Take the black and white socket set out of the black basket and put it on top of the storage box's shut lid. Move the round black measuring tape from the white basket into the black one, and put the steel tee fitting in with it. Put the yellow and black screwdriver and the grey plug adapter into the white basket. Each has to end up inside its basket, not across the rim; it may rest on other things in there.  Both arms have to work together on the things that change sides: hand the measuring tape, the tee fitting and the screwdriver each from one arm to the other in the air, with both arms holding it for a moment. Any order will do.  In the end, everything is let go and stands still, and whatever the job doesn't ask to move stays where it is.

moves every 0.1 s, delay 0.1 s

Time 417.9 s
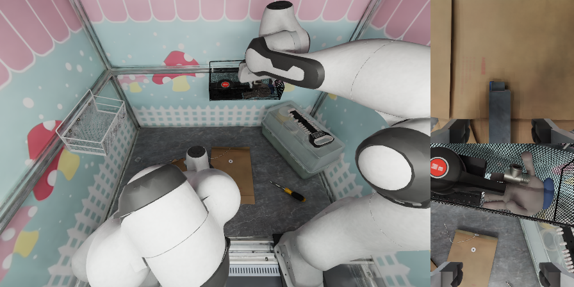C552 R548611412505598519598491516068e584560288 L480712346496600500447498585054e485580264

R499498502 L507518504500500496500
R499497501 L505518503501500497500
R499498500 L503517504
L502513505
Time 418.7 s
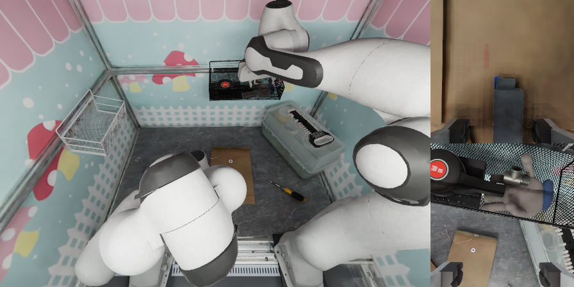C552 R548610413506598519598491516068e584560289 L482719345501600499446502584054e489582271

L499515507
L499512507e519520497
L499510507
L499508507
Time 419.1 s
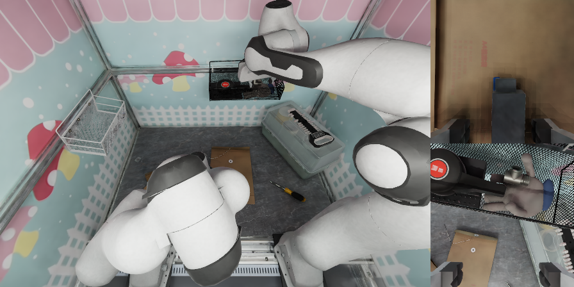C552 R548610413506598519598491516068e584560289 L482721346501600499446501584054e491584271

L500508505
L501507504
L500507503
L499505503
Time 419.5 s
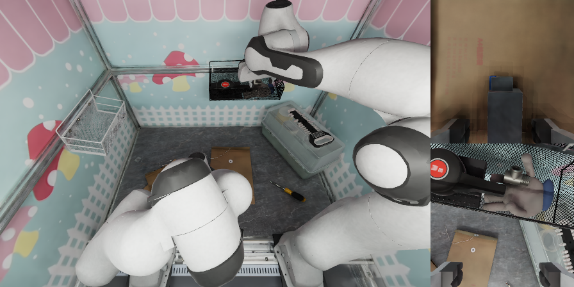C552 R548610413506598519598491516068e584560289 L482722346501600500446500584054e493586270

L499503503
hold
hold
hold
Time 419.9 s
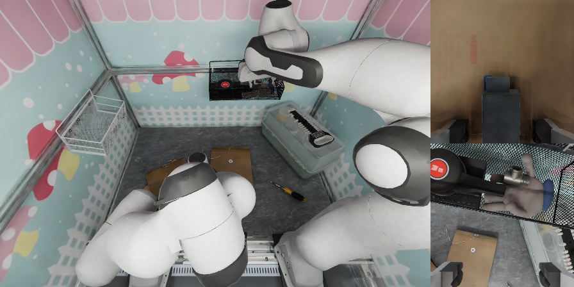C552 R548610413506598519598491516068e584560289 L482723347500600501447499585054e495589270

hold
hold
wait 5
L501499499499500499460
L501499499499500499460
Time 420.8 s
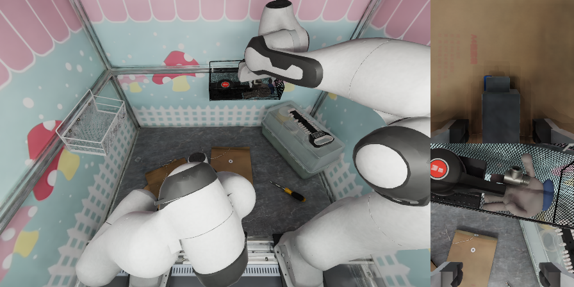C552 R548610413506598519598491516068e584560289 L482723348500600501447499585047e495589270

L501499499499500499460
L501499498499500499474
L501499498499500499474
L501499498499500499474
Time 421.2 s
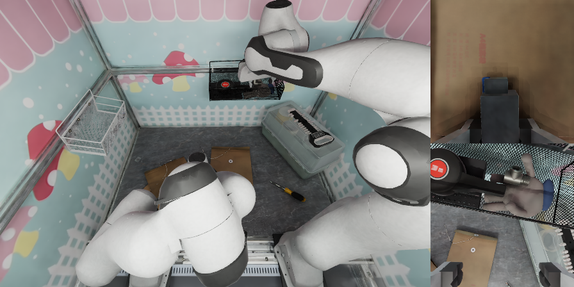C552 R548610413506598519598491516068e584560289 L482723348500600501446499584026e495589270

L501499498
L501499498
L501499498
hold
hold
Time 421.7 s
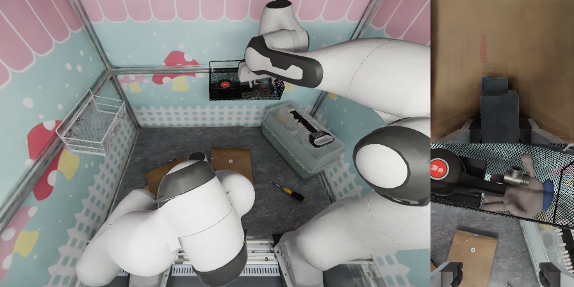C552 R548610413506598519598491516068e584560289 L482723348501600500446500584026e495588270

hold
L498500499
L498500499
L498500499
L498500499
L498500499
L498500499
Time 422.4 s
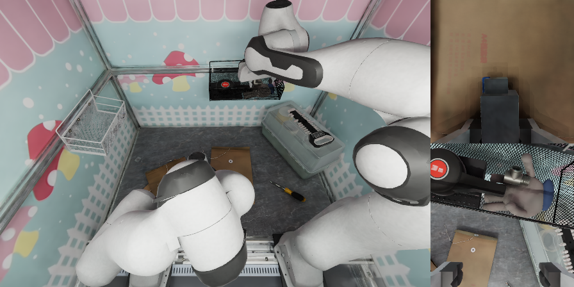C552 R548610413506598519598491516068e584560289 L483723347501600500446501584026e495588271

hold
hold
hold
hold
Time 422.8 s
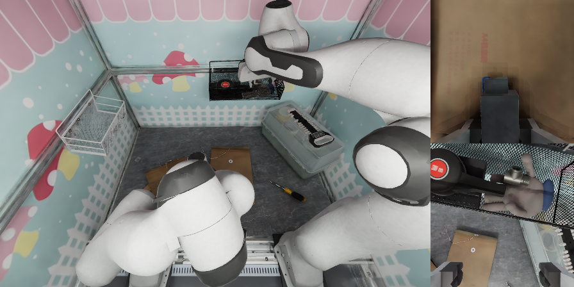C552 R548610413506598519598491516068e584560289 L482723347501600500446501584026e495588271

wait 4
R499500487498498499500 L500488500
R498500475496495498500 L500477499501501501490
R499504461493493497500 L501468497
R501506451493491497500 L504465495
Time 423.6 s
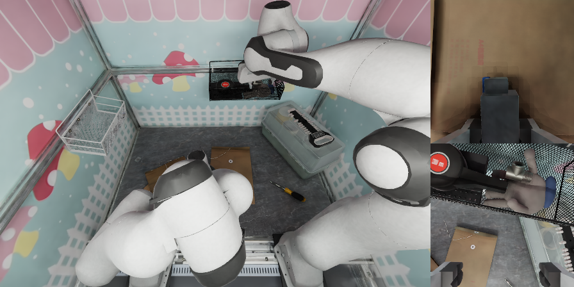C552 R548611411507598516598490519068e584560288 L481720348499600500448500586026e493586269

R503508445492490496500 L505465493
R509516447493489496500 L501464496500499499490
R514523452493490496500 L498462500500500500490
R518530457494490496500 L496461502500501501490e476490468
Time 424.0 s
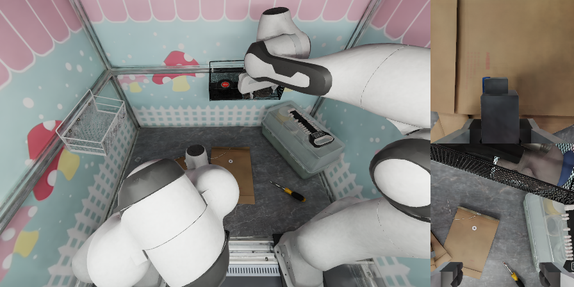C552 R548615398509599507595490528068e587559282 L480709347498600499450500586026e483578265

R516523469496492496500 L498471503e487497472
R518526473496492496500 L496469507502501501490
R521528476497492496500 L493465512502502503490
R524533476496492495500 L489457517503503505490
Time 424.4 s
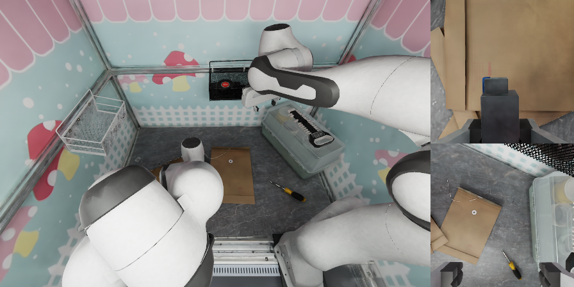C552 R551623389511599500593490537068e590559278 L478701347500600496452504588026e476574260

R521526481498494496500 L492463517504502505490
R521527482499493497494 L492460518505503505490
R521528481499492497494 L492456519506504506490
R524533478498491496500 L490449521506505506490e515525462
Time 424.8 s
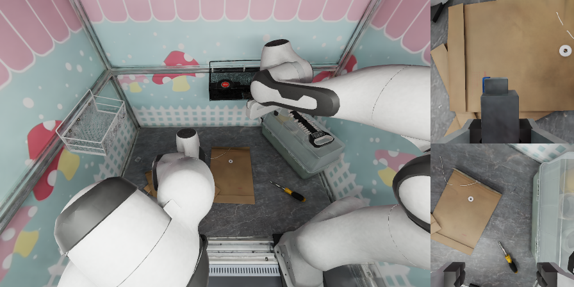C552 R556633383514599494590490543061e592560276 L473693349498600493455505589026e474574256

R520525482499493497505 L494456519506505505490
R520527481498493497500 L494454519506506505490
R521528481498492497500 L493453519505506505490
R524532479497491496500 L491448521505507505490
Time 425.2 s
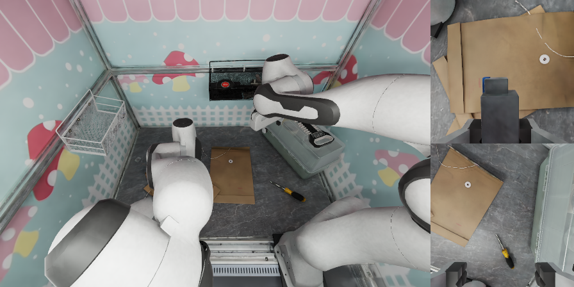C552 R561642378517598490587490549061e593560274 L469683353495600493458504591026e475576251

R520525484499493497500 L495456518505506504490
R521527483499493497500 L495454518505506504490
R522528482499492497500 L493453518505506505490
R525533479498491497500 L489447520505507505490
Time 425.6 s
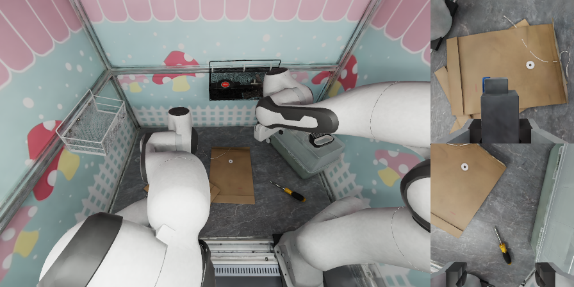C552 R565651373521597485583490555061e594560274 L465673356493599493463504593026e475577249

R521525483499493498500 L493455518505505505490
R521526483498493498496e503501491 L490454518504505505490
R522527482498492498500e502501492 L488453518504506505490
R524532481497491497500 L484448520504506505490
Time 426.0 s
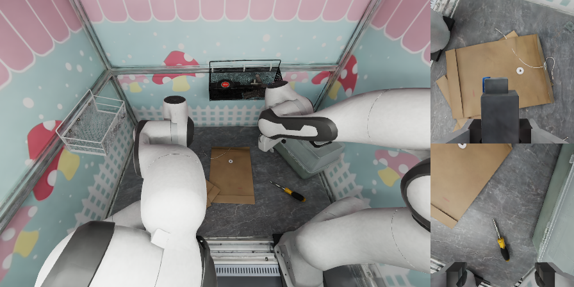C552 R571661367523595481580492560056e594560274 L460663360490599493467503594026e475577248

R519526485499492497505 L489456518504505504490
R518528484498492496500 L487455517504505505490
R519530484498491496500 L486454517504506505490
R521535483497491496500 L483450518504507506490
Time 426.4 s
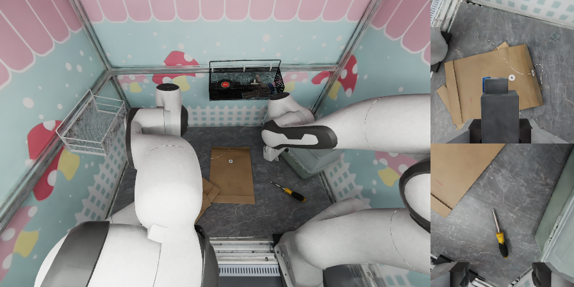C552 R576669361526594478575494565055e594560274 L454654363487599494472503596026e475577250

R518529488498493496500 L488457515504505504490
R519532488497493496500 L486456515504505504490
R521535488496492496500 L484456515503506505490
R523540486495491496500 L480452517503507505490
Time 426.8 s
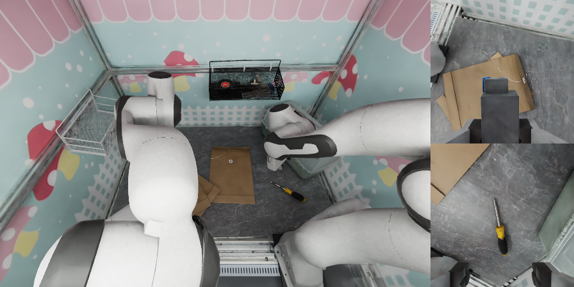C552 R580677355530592476571495570055e593560274 L448645366484599494476502597026e475576252

R520533490496492497500 L487459515503505504490
R520534489495492496496 L485458516503505503490
R521535489495492496500 L483458517502506504490
R523540487495491496500 L479454519502507504490
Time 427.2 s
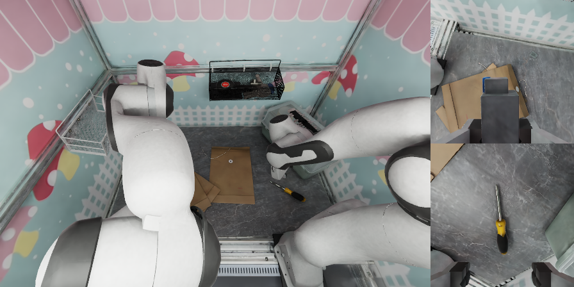C552 R585687350534590473566497575051e592560279 L440636369481598496481501598026e476575254

R518532490496493497505 L486462518502505502490
R516529492496494497500 L485462519501505502490
R514525494497494497500 L482462519501506502490
R515524495497494497500 L477458521501507503490
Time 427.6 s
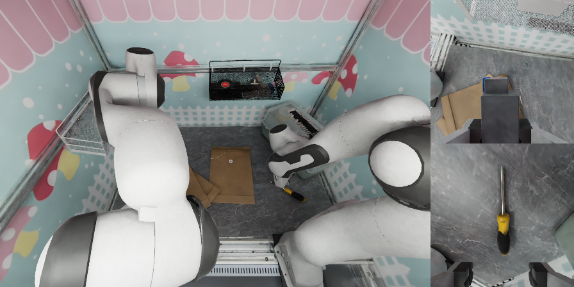C552 R589695346538588471562499579050e589560285 L432628371477597496485501599026e475574257

R513519497498495498500 L484464518502505502490
R510514499499496499500 L481465518502505501490
R507508502500497499500 L477466516501506502490
R505505504 L471465516501506502490
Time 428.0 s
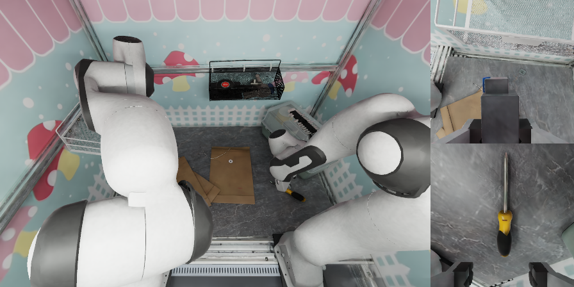C552 R592700344540586469560501580050e587560289 L423622374475597496489501599026e472571261

R505504504 L480469515502505502490
R505504504 L477472514502505501490
R504504503 L473474513502505502490
R503503502 L466474513502505503490
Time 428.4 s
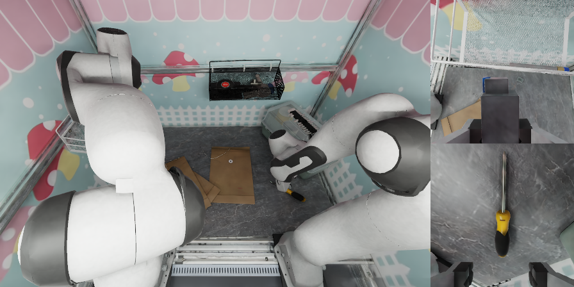C552 R592700344541586470558500581050e587560290 L413617375474597496493502600026e469569265

R501502501 L475476513503504502490
L472477515504504502490
L469477516504505503490
L463477516504506504490
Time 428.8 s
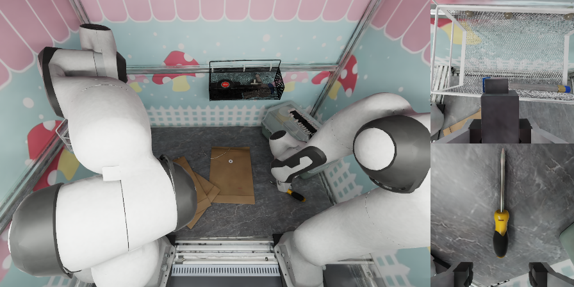C552 R593701344541586470558500582050e587560291 L403615375474596495495504600026e466567268

L473478515504505503490
L474486515504504503490
L477491515504504503490
L478494514504504504490e488495506
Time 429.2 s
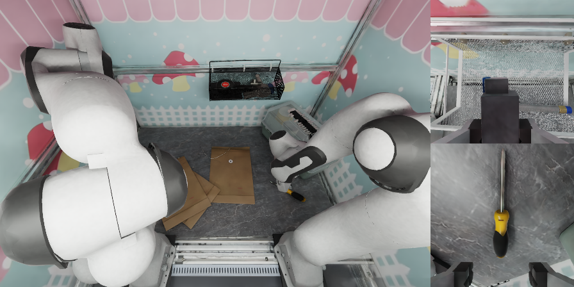C552 R593701344541586470558500582050e587560291 L392615375473596495498505600026e462565271

L479495513505504503490
L485493512505503503490
L493495511505503503490
L499495511505503503490
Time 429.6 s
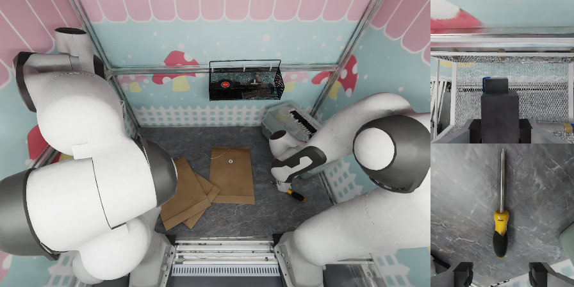C552 R593701344541586471558500582050e587560291 L385618376473596495499505600026e459564274

L502495511505503504490
L502495510505503504490
L503494510505503504490
L503494511505502504490
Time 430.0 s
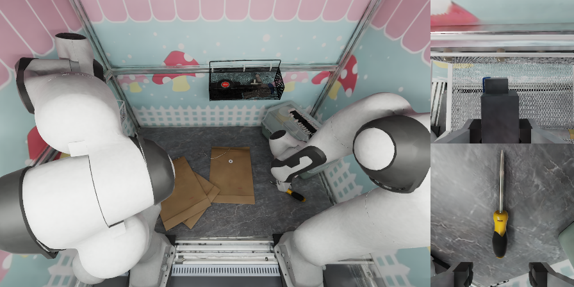C552 R593701345541586471558500582050e587560291 L383621375473596495500505600026e458563274

L503494511505502504490
L503491511505502504490
L504489512505502504490
L504487512505502503490
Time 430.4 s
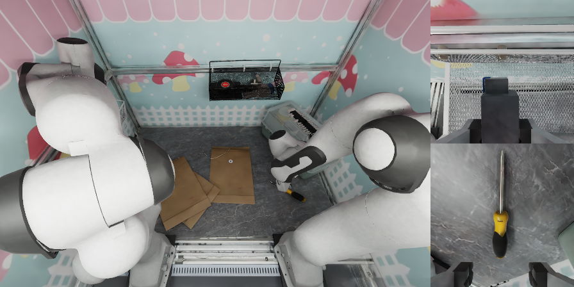C552 R593701345541586471558500582050e587560291 L383623375473596495500505600026e458563274

L504485513505502503490
L504485513505502504490
L504485513505502504490
L505486511504502503490
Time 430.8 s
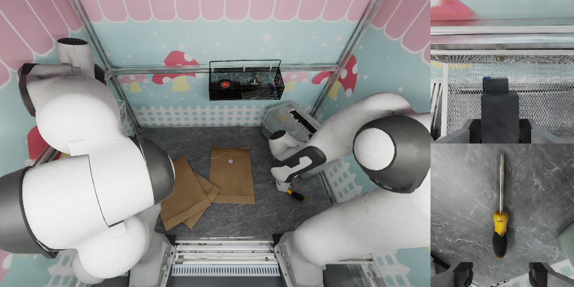C552 R593701345541586471558500582050e587560291 L383623376472596497500504600026e458563274

L505488507503501502490
L504491503
L503495500
L502498498
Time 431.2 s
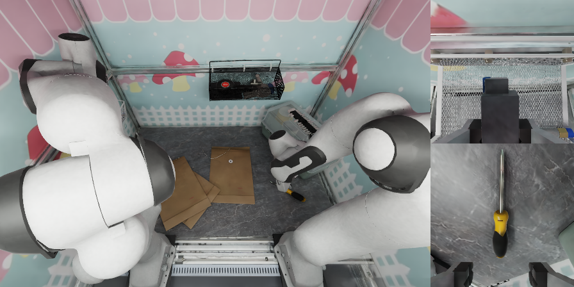C552 R593701345541586471558500582050e587560291 L384620379470595500503501600026e458563274

L502500497
L502500497
L501500497
L501501497
L501502497
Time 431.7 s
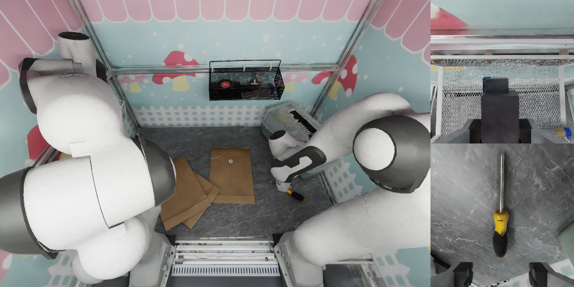C552 R593701344542586471558500582050e587560291 L384619379470595500503500600026e458563274

L501502497
L501502498
L501501499
hold
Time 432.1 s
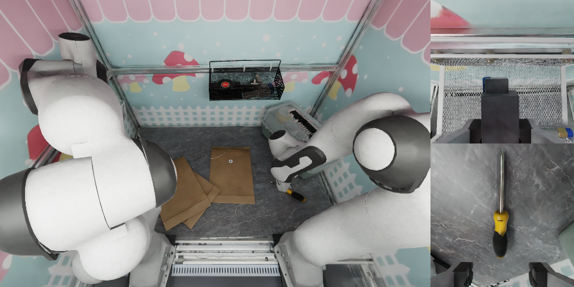C552 R593701345542586471558500582050e587560291 L384620378470595500502501600026e459564273

hold
L497511500
L494523499
L490534499
L487539501
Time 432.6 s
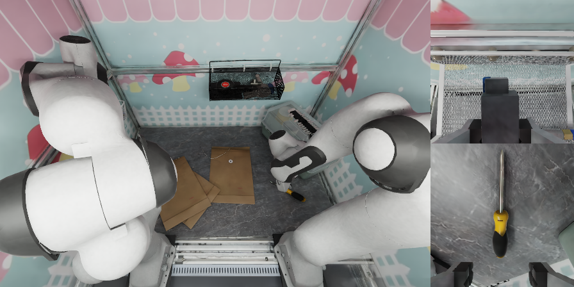C552 R593701345542586471558500582050e587560291 L384622377470595499501501600026e459564273

L488534503
L487529505
L487525507
L486522508
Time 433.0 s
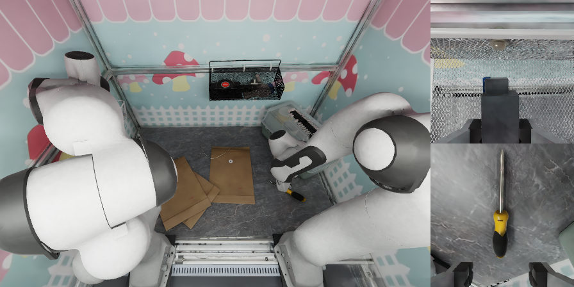C552 R593701345542586471558500582050e587560291 L382631375470595500501501600026e459564274

L487520509500502500490
L488516509
L489514509
L489513509
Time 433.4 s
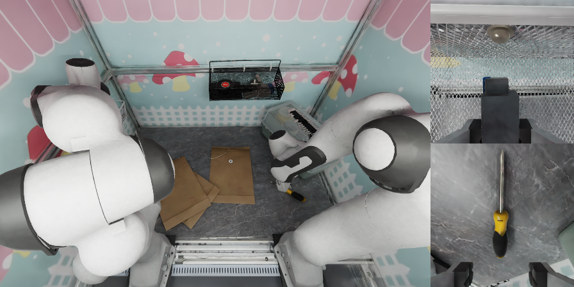C552 R593701345542586471558500582050e587560291 L380636375470595500501500600026e458563275

L489513509
L489514509
L489514509
L489512509
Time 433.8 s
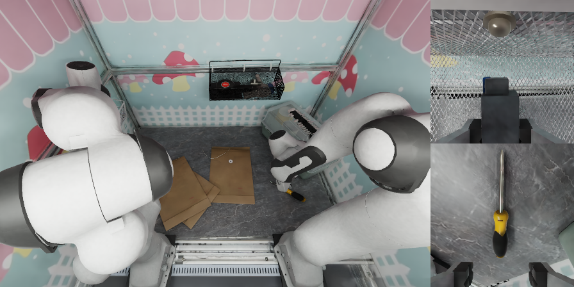C552 R593701345542586471558500582050e587560291 L379638375470595500501500600026e457563276

L490509509
L491507509
L491506509
L492506508
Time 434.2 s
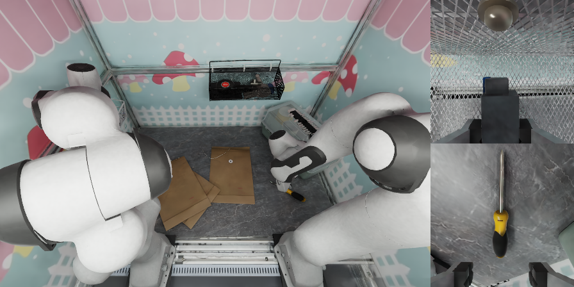C552 R593701345542586471558500582050e587560291 L379639375470596500501500600026e456563276

L492506508
L493505508
L495503507
L497500505
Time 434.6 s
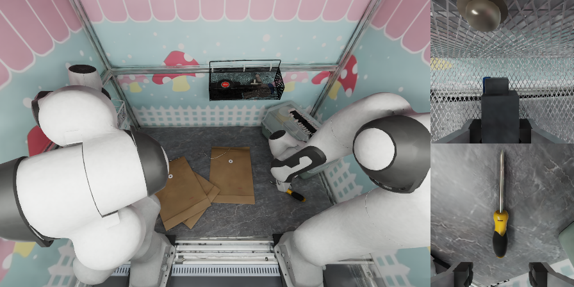C552 R593701345542586471558500582050e587560291 L378641376469595500503500600026e455562277

L498499503
hold
hold
hold
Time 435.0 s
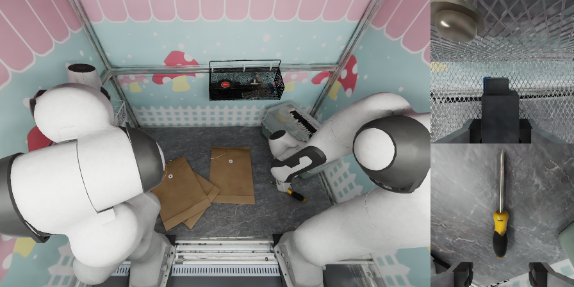C552 R593701345542586471558500582050e587560291 L377641378470595500503500600026e453562279

hold
R499513501 L501500499499500500517
R499526502500502500500 L501500499499500500517
R501541501 L501500499499500500517
R504554499
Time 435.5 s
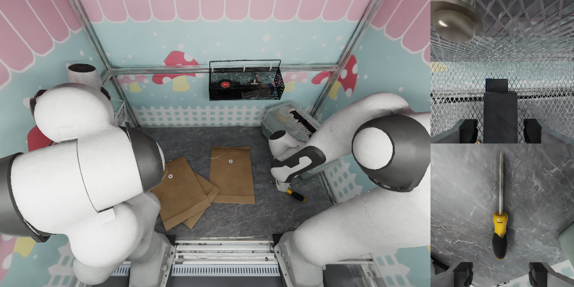C552 R592702345541587471559499581050e586561293 L377641378469595500503501600042e453562279

R506551498
R511549496
R515545496
R514537497 L503490499
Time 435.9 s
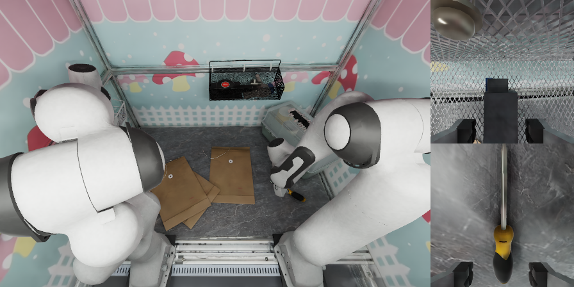C552 R593713343540587470560500580050e581564306 L377641378469595500503501600043e453562279

R513531497 L506480499
R510525498 L510469500
R508521499 L513460500
R506517500 L516455498
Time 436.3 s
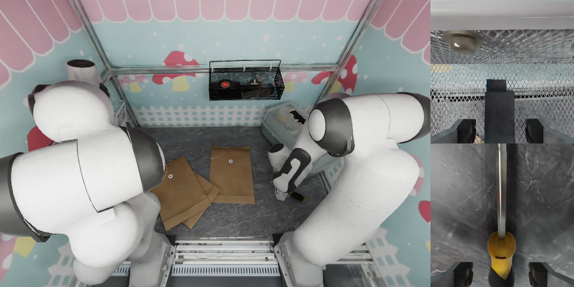C552 R596720342541586470560500580050e578568314 L377637378470595498502502600043e453562278

R505514500 L519454496
R504512501 L518465495
R503510501 L517470495503501499500
R503510501 L516474495503501498500
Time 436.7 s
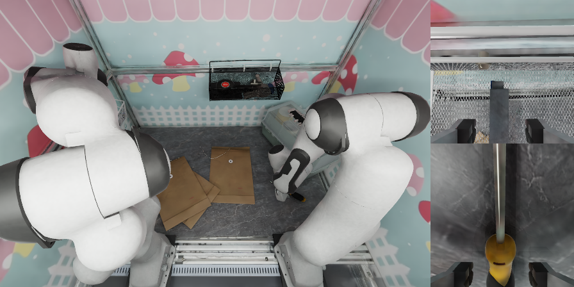C552 R597721341541586470560500580050e577569316 L380626379468595497501503600043e456563277

R503510501 L515476495503501497500
R503509500 L515478495503502497500
R503507500 L514480495503502497500
R502505500 L514483495503503498500
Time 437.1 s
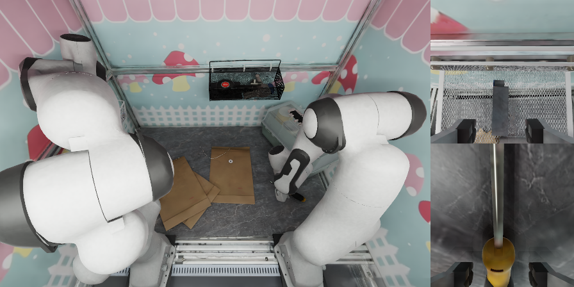C552 R597723342541586470559500581050e577570318 L381620379468595497500503600043e457563276

L513484495502503498500
R498499501 L513485495502503498500
R497498500 L513485495502503497500
R497498500 L513485495502503497500
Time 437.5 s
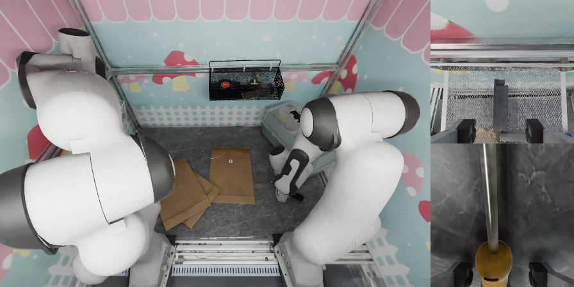C552 R598725342541586470559500581050e577571320 L382617379468595497500503600043e458563275

R498498499 L512487495503503497500
R499497499e507497497 L512490495503503498500
R500497499e507497497 L511493495503503498500
R500497500 L511495495502503497500
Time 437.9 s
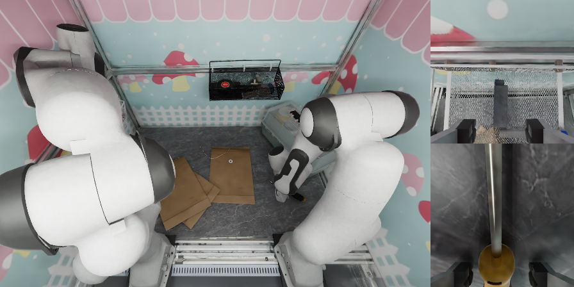C552 R597725342541586470559500581050e577572320 L383615379468595497500503600043e458563275

R501496500 L511495495502503497500
R501496501 L510495495502503497500
R500496500 L509495495502503498500
R499496500 L506497495
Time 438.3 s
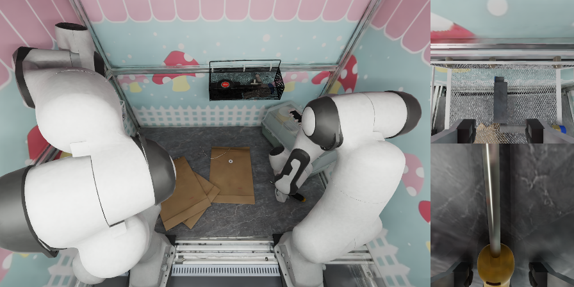C552 R598725342541586470560500580050e578571320 L385614379470595498501502600043e458563274

R499497500 L503500496
R499498499 L501503497
L499504498
R500500498 L499504500
